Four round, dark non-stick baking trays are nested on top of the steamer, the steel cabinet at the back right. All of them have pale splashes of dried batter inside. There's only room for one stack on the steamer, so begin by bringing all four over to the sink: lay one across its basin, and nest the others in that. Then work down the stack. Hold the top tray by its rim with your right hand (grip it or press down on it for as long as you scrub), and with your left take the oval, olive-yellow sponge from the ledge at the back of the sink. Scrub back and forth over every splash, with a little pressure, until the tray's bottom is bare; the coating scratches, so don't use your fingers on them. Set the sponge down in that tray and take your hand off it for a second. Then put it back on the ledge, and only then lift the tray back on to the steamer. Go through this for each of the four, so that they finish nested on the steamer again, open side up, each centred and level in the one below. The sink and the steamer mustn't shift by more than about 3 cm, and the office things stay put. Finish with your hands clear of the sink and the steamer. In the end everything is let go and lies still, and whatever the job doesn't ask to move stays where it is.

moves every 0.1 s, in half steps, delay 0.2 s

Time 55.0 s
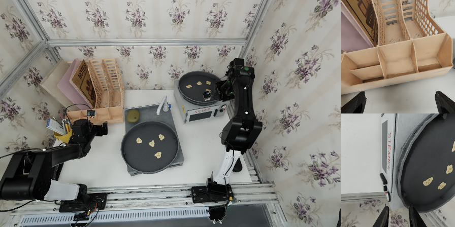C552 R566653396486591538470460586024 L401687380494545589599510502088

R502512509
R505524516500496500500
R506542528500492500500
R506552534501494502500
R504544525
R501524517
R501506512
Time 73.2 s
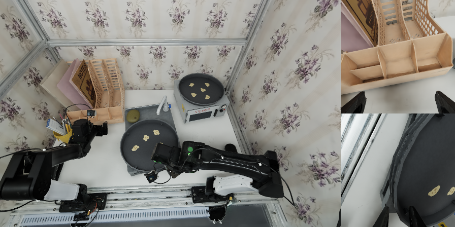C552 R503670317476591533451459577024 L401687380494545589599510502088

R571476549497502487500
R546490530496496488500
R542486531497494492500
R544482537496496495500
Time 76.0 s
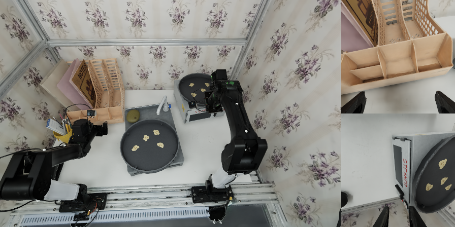C552 R552655383495591541484459590024 L401687380494545589599510502088

R519508544
R517512538497502502500
R513514530
R508516524
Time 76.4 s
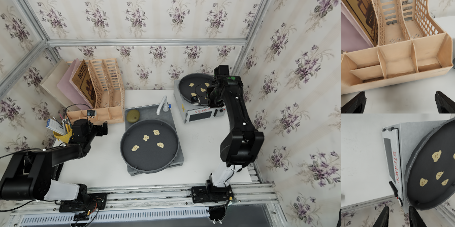C552 R556655389496591542487458590024 L401687380494545589599510502088

R508516519494500502500
R505516516494500502500
R507518515494500502500
R508520514494500502500
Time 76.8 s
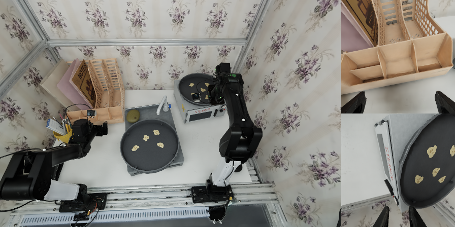C552 R557654393497590543488457589024 L401687380494545589599510502088

R506520511492500503500
R503520508492500503500
R499518506492498503500
R498518501492498503500
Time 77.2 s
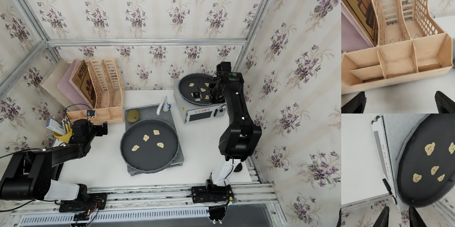C552 R558654395497590543489457589024 L401687380494545589599510502088

R498518501492498503500
R498520501491498502500
R498518501494498502500
R497512500
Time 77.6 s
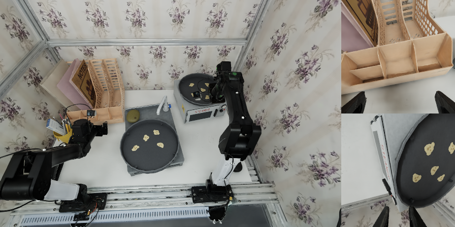C552 R558656395496591541489458590024 L401687380494545589599510502088

R499504498
hold
hold
hold
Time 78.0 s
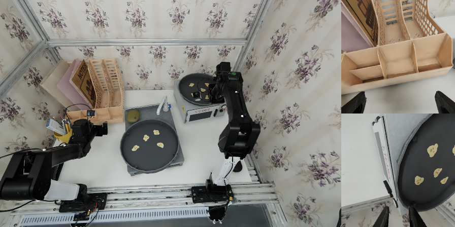C552 R558656395495591541489459591024 L401687380494545589599510502088

hold
hold
hold
hold
hold
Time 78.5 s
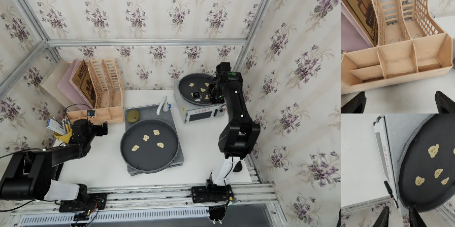C552 R558657395495592540489460591024 L401687380494545589599510502088

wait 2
R505510506502496499500
R510522513502492499500
R516538521502486499500
R515542526503484500500
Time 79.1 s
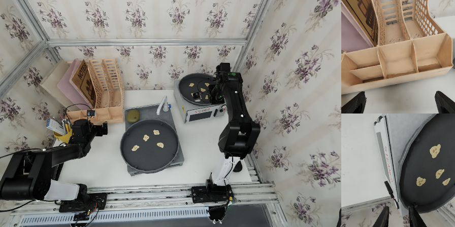C552 R559659395495592539487461591024 L401687380494545589599510502088

R513544530503482500500
R506538528501486502500
R501536527500488500500
R497532522500492500500
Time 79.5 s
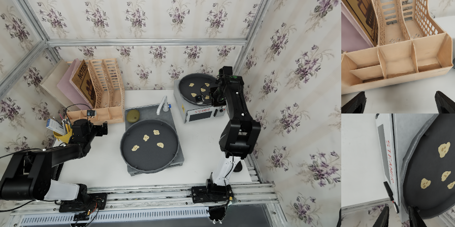C552 R562665397492592539481460590024 L401687380494545589599510502088

R498530520
R497526515
R497524515
R497526515
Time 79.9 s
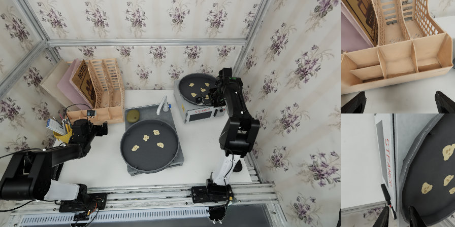C552 R562667399492591540479460589024 L401687380494545589599510502088

R495530516
R495530516
R495524514
R497518510
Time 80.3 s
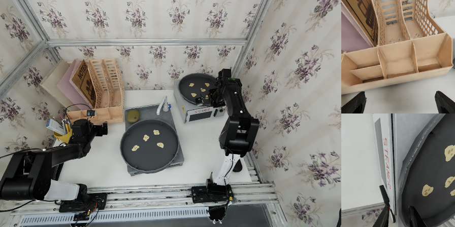C552 R562669400492591540479460589024 L401687380494545589599510502088

R496514508
R496514505
R495514506
R496514505
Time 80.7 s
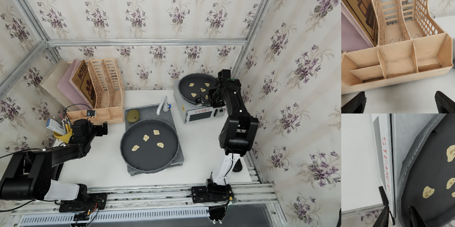C552 R562670401492591540479459589024 L401687380494545589599510502088

R495512504
R497508502
R498504501
hold
hold
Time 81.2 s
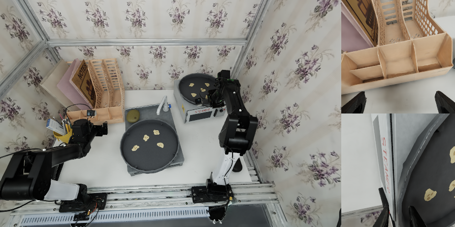C552 R562671401491592539479460589024 L401687380494545589599510502088

R500500500500500500476
R500500500500500500476
R500500500500500500491
R500500497500500500495
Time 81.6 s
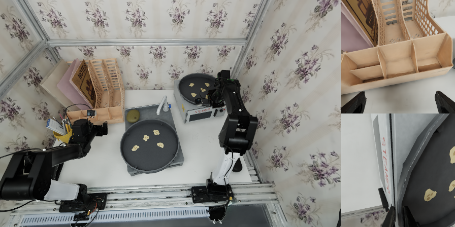C552 R562671402491592539479460589005 L401687380494545589599510502088

R500500497500500500495
R500500497500500500495
R499500498
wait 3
R500494500
R502486503
R504474505504500502495
R503460508
R502440506508500504495
R501422504512500503495
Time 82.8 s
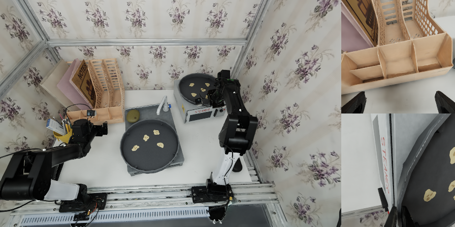C552 R562671401491592538479461589005 L401687380494545589599510502088

R499388506519500505495
R498356507525500506495
R483358488528496506495
R467384465522492506495
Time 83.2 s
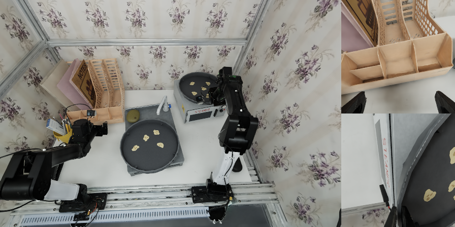C552 R562659401490590542479457588005 L401687380494545589599510502088

R459418441514490505495
R452432426511490504495
R441436424514488502495
R437442422515488503495
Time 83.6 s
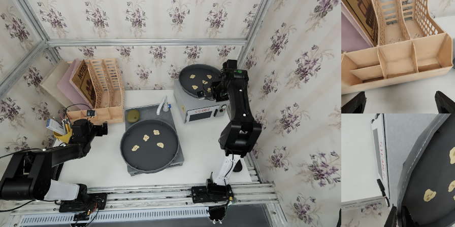C552 R559653395488590542478456587005 L401687380494545589599510502088

R454446450517492502495
R460450452517494502495
R458456449517494502495
R450460435517492502495
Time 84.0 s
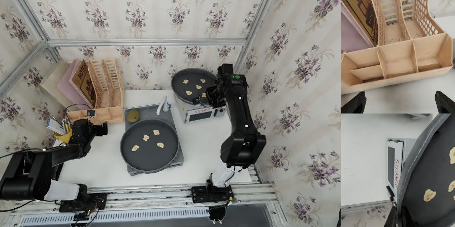C552 R551650383485590541473457586005 L401687380494545589599510502088

R461452457518494501495
R464448457521496501495
R464454454518498501495
R455462439516494501495
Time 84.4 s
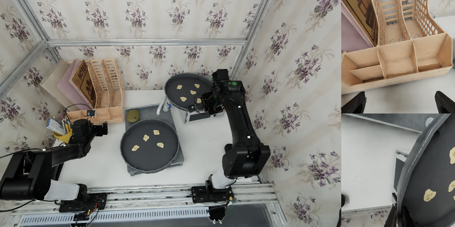C552 R543650372482590539468457584005 L401687380494545589599510502088

R467458457516496501495
R470458455516498501495
R466464450516500501495
R457468435513496500495
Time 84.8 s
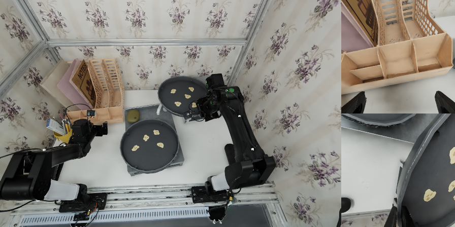C552 R538649364480590539464457583005 L401687380494545589599510502088

R469464451514498502495
R474462454515500503495
R470468452514502502495
R461472437513498500495
